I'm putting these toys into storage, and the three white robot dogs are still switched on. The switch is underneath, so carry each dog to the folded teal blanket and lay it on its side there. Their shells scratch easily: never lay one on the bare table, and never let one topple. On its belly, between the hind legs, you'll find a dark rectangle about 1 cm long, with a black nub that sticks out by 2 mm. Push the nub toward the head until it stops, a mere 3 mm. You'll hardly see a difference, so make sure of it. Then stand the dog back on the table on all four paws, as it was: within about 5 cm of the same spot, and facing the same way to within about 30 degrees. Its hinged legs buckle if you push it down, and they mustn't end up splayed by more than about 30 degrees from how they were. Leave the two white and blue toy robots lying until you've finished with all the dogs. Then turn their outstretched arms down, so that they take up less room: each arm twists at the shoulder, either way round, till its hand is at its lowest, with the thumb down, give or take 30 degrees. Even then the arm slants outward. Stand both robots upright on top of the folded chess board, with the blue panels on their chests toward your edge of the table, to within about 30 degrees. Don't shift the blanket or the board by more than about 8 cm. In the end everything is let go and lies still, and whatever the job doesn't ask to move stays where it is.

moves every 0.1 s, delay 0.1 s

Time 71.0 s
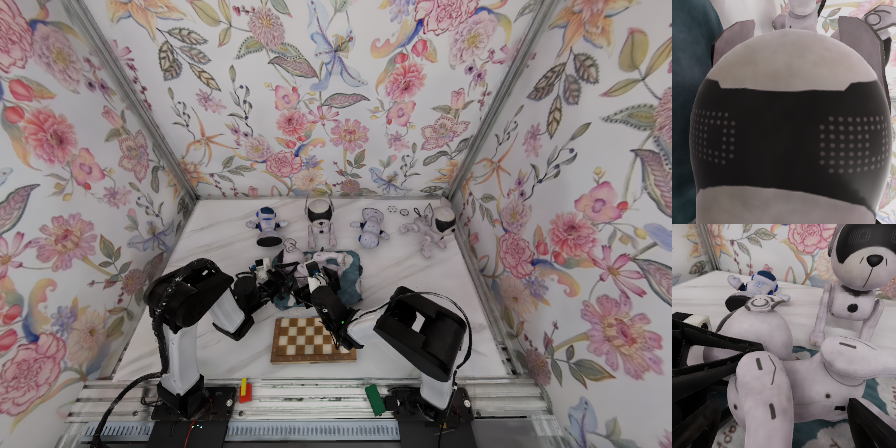C550 R479676346458529586590499544095 L470683355571514569508401512059

R499501500
hold
R500501500500501500488
R500501500500501500488
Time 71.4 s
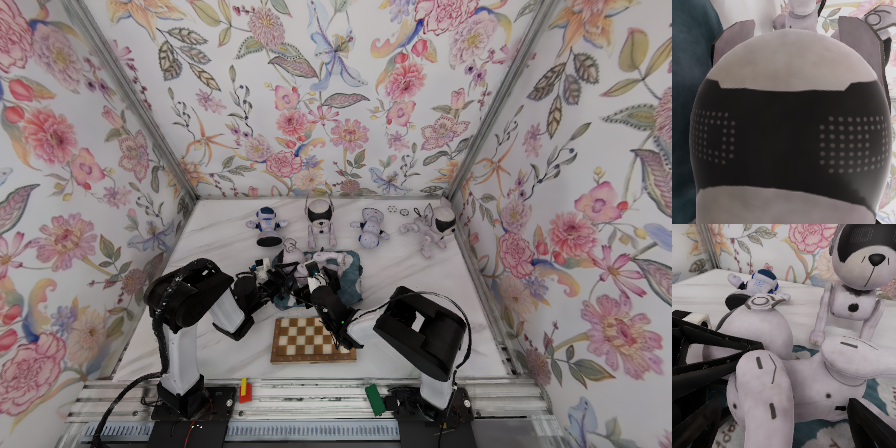C550 R479676347458529586590499544093 L470683355571514569508401512059

R500501500500501500493
hold
hold
hold
R501500500500501500487
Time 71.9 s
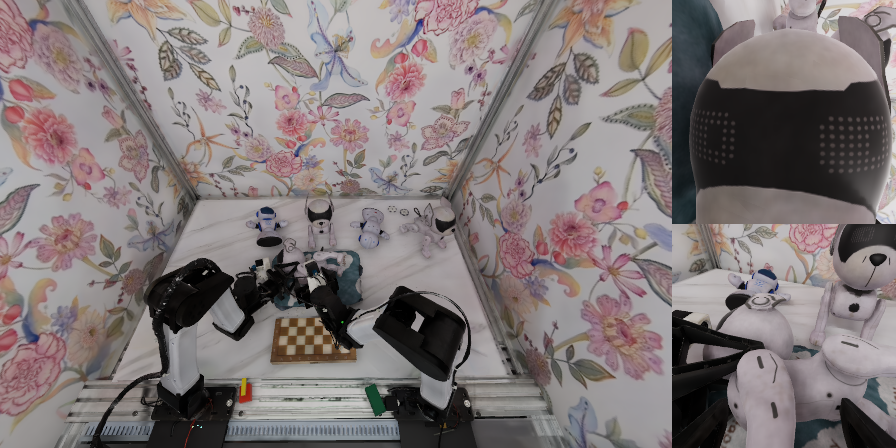C550 R478676347458529586590499544084 L470683355571514569508401512059

R501500501500501500487
R501500501500501500493
R502500501
R502500501
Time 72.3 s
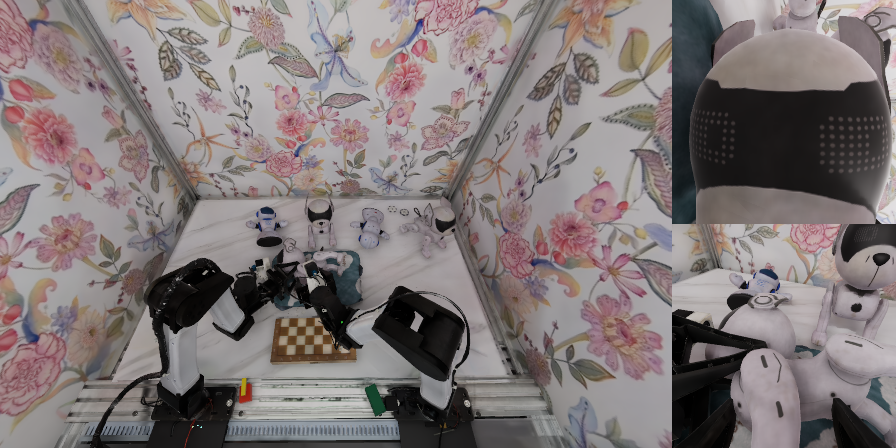C550 R478676346458529586590499544072 L470683355571514569507401512059

R503500501
R502500501
R502500501
R502500501500501500524
R502500501500501500524
R500500500500500500514
hold
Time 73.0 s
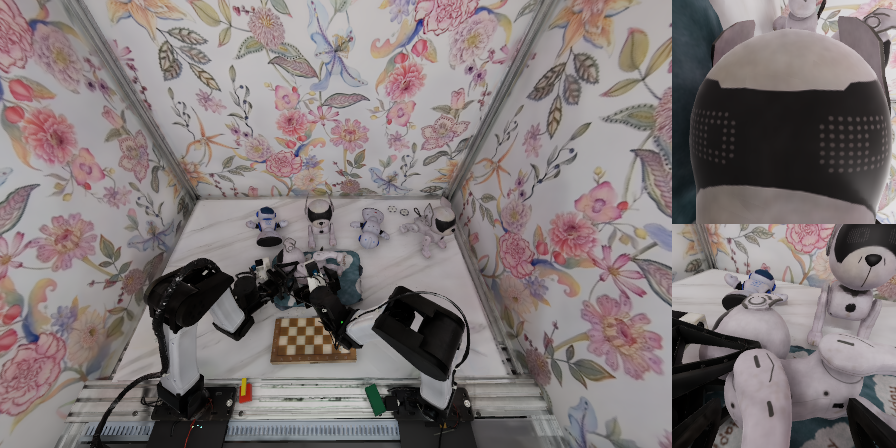C550 R479676347460529587591498542095 L470683355570514570507401512059

R498501499
R498500499
R499500496
R501499494
R504497488
R506495482
R508494481
R505488483
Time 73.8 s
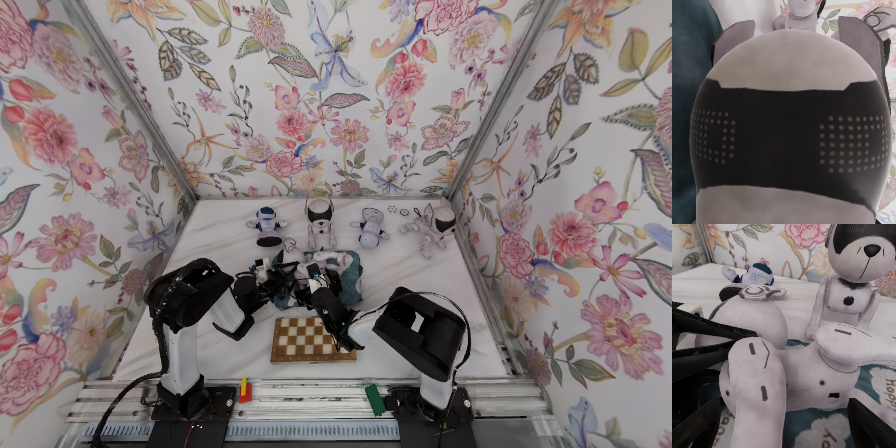C550 R481678345461531587591496542095 L470683355571514569508401512059

R502486488501499504500
R501489492501500503500
R501491493
R501492493
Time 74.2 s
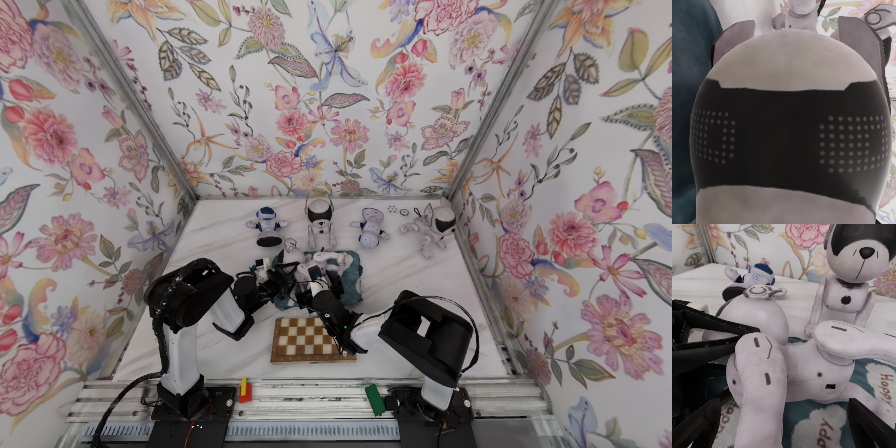C550 R481677343461531587591496542095 L470683355571514569508401512059

R500491493501499503500
R500491493501499503500
R500491494501499503500
R500493497
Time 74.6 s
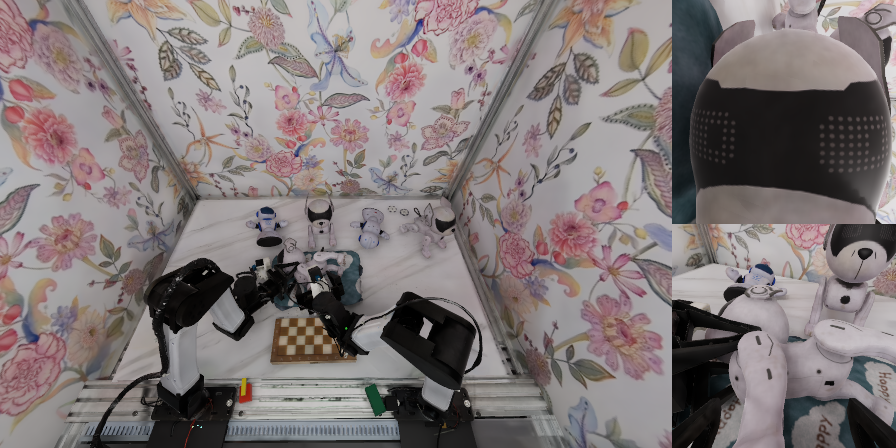C550 R481675342460530586590497543095 L470683355571514569508401512059

R500497499
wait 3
R499501502
R498502505
R497504509
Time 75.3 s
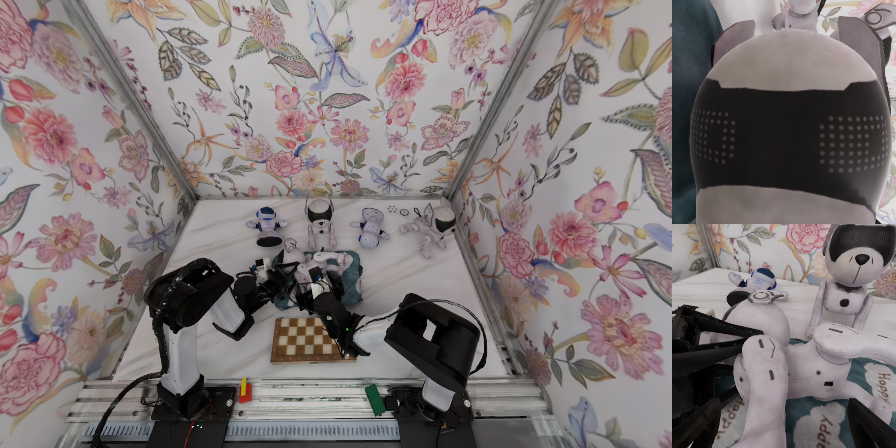C550 R482674342459529587590498543095 L470683355571514569508401512059

R496507513
R494508514
R493508515
R492504514
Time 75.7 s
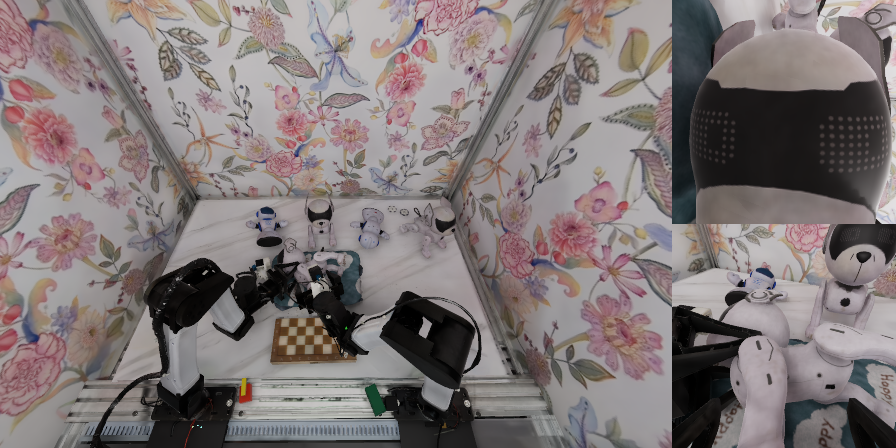C550 R481676344460529587591499542095 L470683355571514569508401512059

R492503512
R493503511
R494504510
R495504508
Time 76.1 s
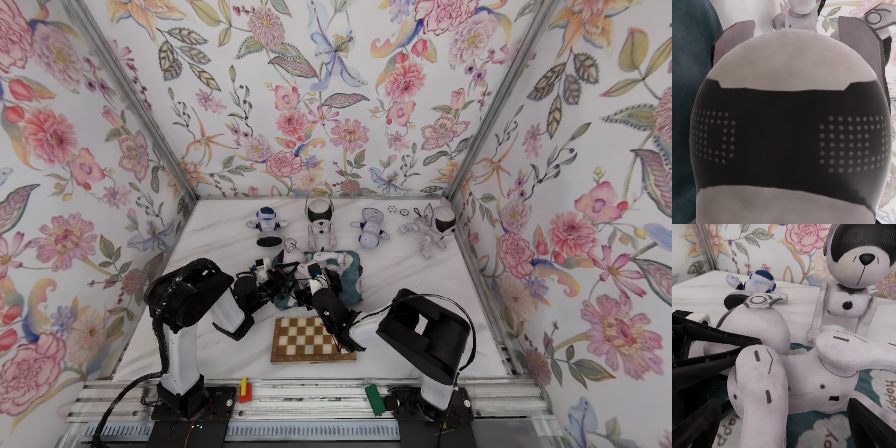C550 R480675345459529587591500542095 L470683355571514569508401512059

R496504507
R496504507
R497504507
R496504506
R497504505
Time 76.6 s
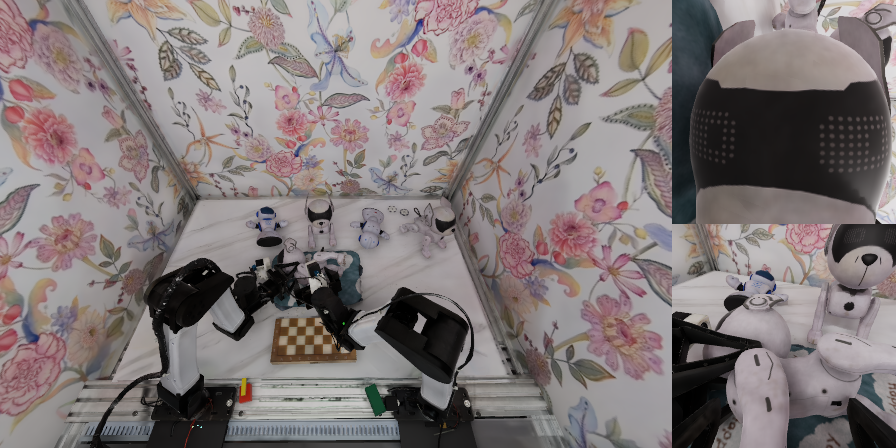C550 R480676346459529587590500543095 L470683355571514569508401512059

R498503502
R499502501
R500502501
R500502501
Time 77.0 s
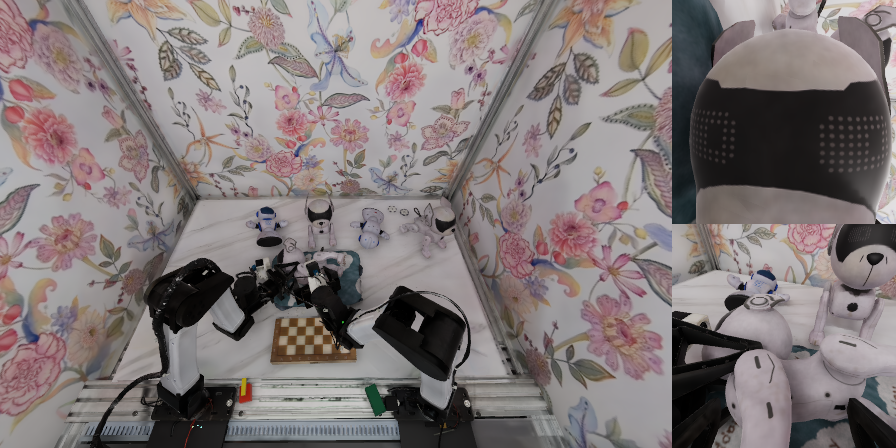C550 R479676347458529586590499544095 L470683355571514569508401512059

R500502501
R501502501
hold
hold
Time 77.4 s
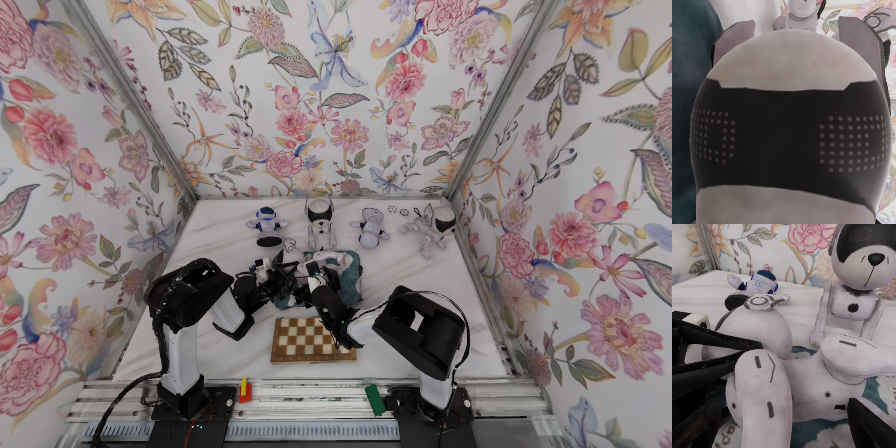C550 R479676347458528586590499544095 L470683355570514570507401512059

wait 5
R501501500500501499492
R501502500499501499492
R501501500500501499495
hold
hold
